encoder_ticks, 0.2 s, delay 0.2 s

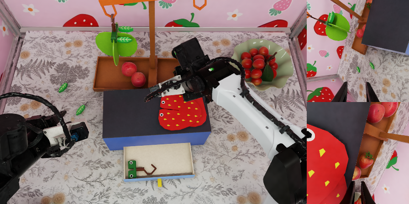R joints 30 107 92 -47 6 -80, 405 -90 163, 45 15 -88, 84 27 47, 12. L joints -17 43 51 -43 3 63, 243 225 262, 77 -28 -58, -64 -29 -71, 30. Camera 5 -6 867, 43 1 -90, 0 -100 -1
2391,3260,3091,1508,2114,1141,12,1859,2538,2630,1554,2077,2766,30

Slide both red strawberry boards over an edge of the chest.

2393,3260,3074,1523,2115,1144,12,1859,2538,2630,1554,2077,2766,30
